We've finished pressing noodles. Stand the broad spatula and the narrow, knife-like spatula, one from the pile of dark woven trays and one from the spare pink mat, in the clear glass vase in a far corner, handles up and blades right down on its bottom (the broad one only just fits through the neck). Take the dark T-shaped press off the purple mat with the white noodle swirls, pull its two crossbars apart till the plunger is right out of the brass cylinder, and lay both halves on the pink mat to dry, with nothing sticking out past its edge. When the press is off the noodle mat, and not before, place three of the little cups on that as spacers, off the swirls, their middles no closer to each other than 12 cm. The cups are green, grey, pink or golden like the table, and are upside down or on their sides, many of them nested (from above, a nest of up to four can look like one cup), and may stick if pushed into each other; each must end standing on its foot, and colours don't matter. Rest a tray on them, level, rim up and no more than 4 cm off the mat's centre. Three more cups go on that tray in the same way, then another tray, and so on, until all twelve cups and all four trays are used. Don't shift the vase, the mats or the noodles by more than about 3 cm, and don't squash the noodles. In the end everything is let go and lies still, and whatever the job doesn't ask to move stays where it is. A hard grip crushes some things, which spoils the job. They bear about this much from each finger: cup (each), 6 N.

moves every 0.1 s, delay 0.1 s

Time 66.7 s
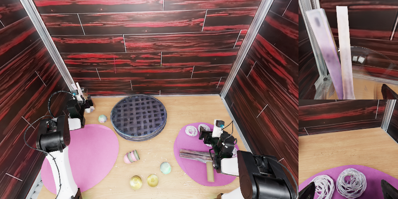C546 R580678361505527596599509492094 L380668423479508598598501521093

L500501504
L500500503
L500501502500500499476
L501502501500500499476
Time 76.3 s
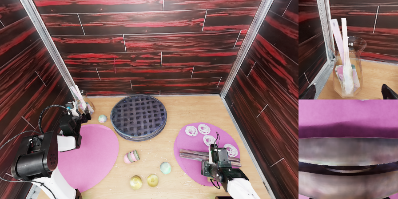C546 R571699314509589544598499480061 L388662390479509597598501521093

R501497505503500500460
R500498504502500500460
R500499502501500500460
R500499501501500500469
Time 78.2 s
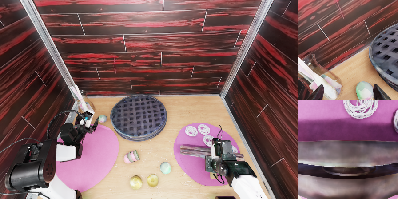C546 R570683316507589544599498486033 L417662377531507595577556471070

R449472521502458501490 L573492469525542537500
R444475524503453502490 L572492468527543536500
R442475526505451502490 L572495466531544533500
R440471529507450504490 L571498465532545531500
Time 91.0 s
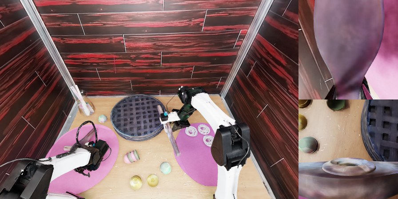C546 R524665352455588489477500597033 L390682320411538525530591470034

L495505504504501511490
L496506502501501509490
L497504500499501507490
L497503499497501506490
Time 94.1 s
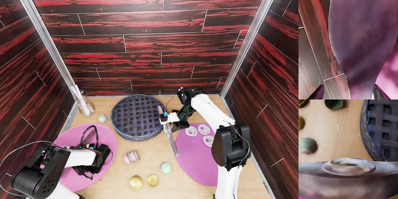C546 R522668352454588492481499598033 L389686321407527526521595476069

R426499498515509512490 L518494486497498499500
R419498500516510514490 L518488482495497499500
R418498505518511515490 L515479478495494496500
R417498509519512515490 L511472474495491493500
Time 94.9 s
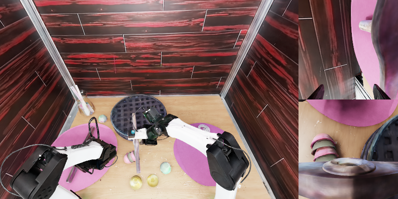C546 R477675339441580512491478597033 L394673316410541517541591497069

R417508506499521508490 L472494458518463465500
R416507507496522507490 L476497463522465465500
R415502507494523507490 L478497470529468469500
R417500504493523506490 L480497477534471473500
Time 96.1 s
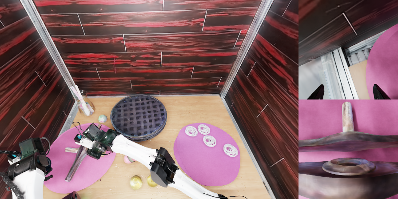C546 R417687332441580513525502597033 L369662291433574497535536586069

R490517509505505504490 L504508510504505496500
R487506510506504507490 L504507510504505496500
R481489512509504511490 L503506508503504497500
R479483513509504512490 L502503506503503498500
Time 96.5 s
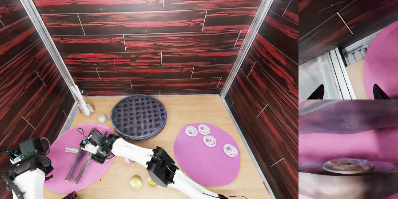C546 R420699331447584511527504596033 L370663293435576500539533586069

R480488512508504511490 L501502504
R482492512508503510490
R484493511508503509490
R486494510507503507490
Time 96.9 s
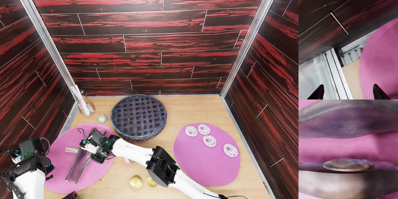C546 R419699331444582512527504596033 L370664294436577503541531586069

R486494509507503507490
R487494509506503506490
R487494509506503506490
R488494509506503506490
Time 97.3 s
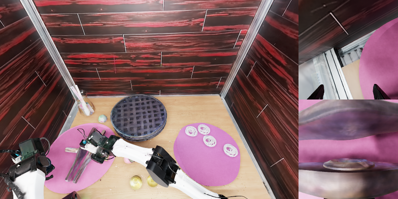C546 R418699332443581513527504596033 L370664294436577503541531586069

R488494509506503506529
R488494508506503505529
R490494506505502505525
R494498502503502502500
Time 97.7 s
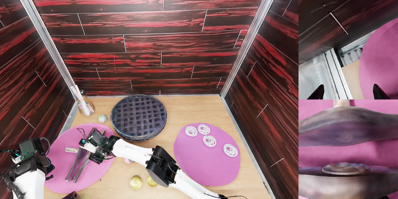C546 R416698334440578517529501596060 L370664294436577503541531586069

R497500500
R500503500
R501503499
R501503499
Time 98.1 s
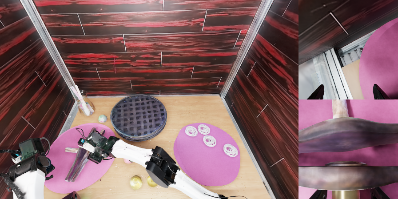C546 R415697334439577519530499596060 L370664294436577503541531586069

R501504499
R501503499
R501503499
R501503499
R501503499
R501503499
R501503499
R501503499
R501503499
R501503499
R501503500
R501503500
R501503500
R501503500
R501503500
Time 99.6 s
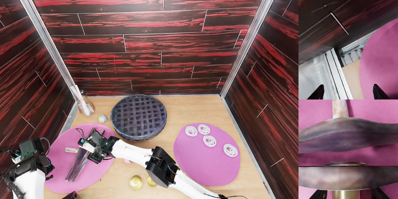C546 R415697334440577519530499595060 L370664294436576503540531586069

R501502500
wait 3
R503494499
R506488498
R516473495495504499500
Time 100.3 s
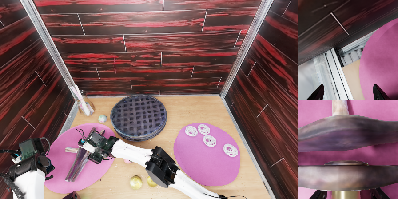C546 R415699334440578519530500595060 L370664294436576503540531586069

R526457493491508499500
R537431493481519500516
R544414495473528502516
R546412499466537504509
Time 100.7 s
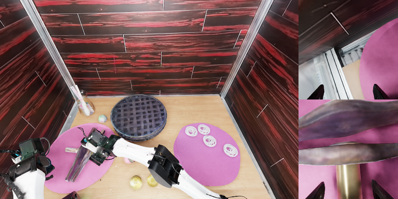C546 R423689330446582515542511590076 L370664294436577503540531586069

R551422503461543503500
R553447504459547501500
R554468500457548499500
R555482495457548497500
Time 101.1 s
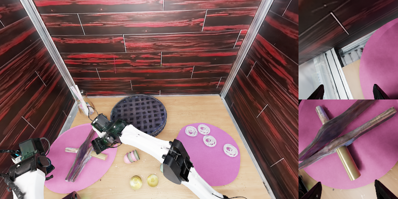C546 R437671333448585510574539554076 L370664294436577503540531586069

R554487493457549496500
R552487494459550496500
R551485495460551496500
R551484496461552496500
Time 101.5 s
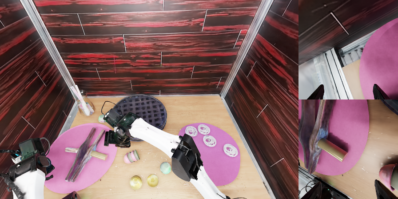C546 R452672332456590498590544495076 L370664294436577503540531586069

R549483497462553496500
R548495498463554496500
R547506498464554496500
R546522497466550495500
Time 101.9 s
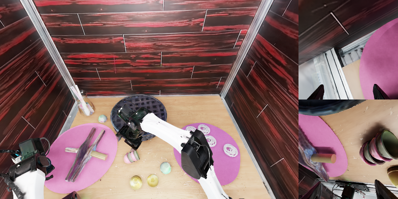C546 R467674333458590489573526437076 L370664294436577503540531586069

R541531499470546495500
R530525500479534497500
R521515500486525499500
R509498500493514502500
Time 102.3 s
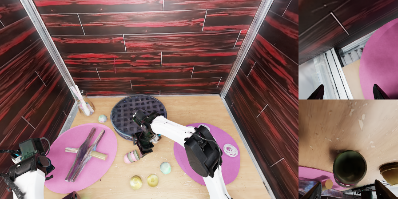C546 R479688333461590481543500410076 L370664294436577503540531586069

R504490500497508503500
R502485499499504504500
R504486498500502503500
R505486497500502503500
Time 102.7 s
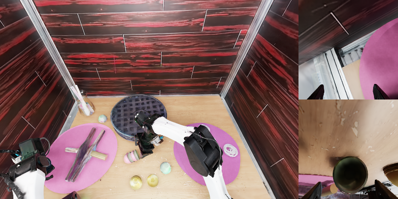C546 R479689333459589481538498408076 L370664294436577503540531586069

R505487497
R504488498
R502493499
R502500498
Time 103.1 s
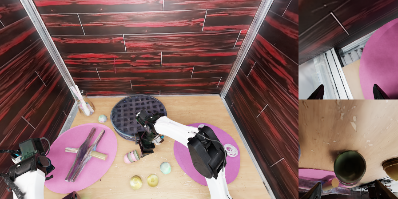C546 R480685333456588483537500407076 L370664294436577503540531586069

R502503498
R502503498
hold
hold
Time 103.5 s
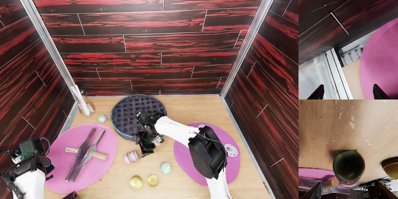C546 R480685332456588482537499407076 L370664294436577503540531586069

hold
hold
R500494499503492502500
R501488497506484505500
R501474497512471511500
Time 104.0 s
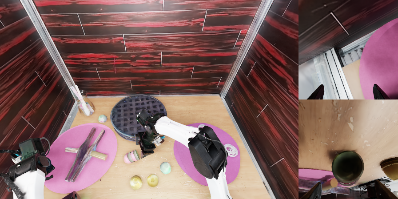C546 R480685332457588481540500409076 L370664294436577503540531586069

R500459499518461517500
R497449502524454523500
R496446503529450527500
R497459501531449527500
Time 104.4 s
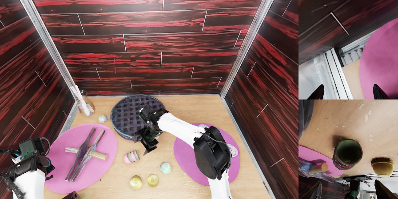C546 R481674332449584479568524431076 L370664294436577503540531586069

R497472500533449527500
R497483500535450527500
R497490500536450528500
R496493501538451529500
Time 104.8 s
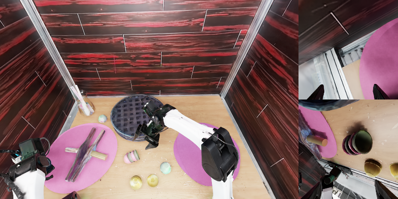C546 R482668332441577477580555478076 L370664294436577503540531586069

R495492502541452530500
R494491502543453531500
R494489502545454532500
R493488504547456534500
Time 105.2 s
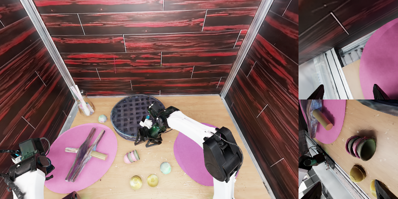C546 R483669331433570475563571531076 L370664294436577503540531586069

R494489505548457534500
R494492505550458534500
R492495506551459535500
R493509505552461535500
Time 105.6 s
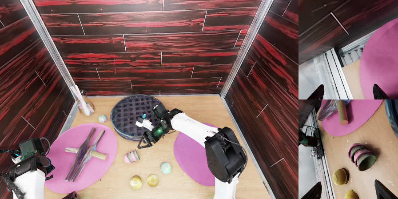C546 R484670332426563475529563572076 L370664294436577503540531586069

R493521505553462535500
R495533504548467532500
R494539505543471529500
R494536505531479522500
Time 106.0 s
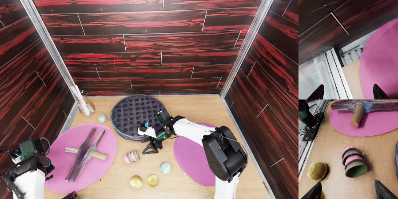C546 R486680332418552475485522596076 L370664294436577503540531586069

R495530504522485516500
R495514504514490512500
R494505503509493509500
R495503501505495507500
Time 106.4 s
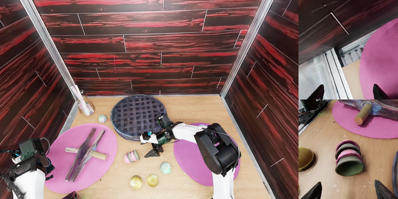C546 R486686333416549475474504596076 L370664294436577503540531586069

R496504500502496505500
R497505499501497504500
R497505499500498503500
R498505499
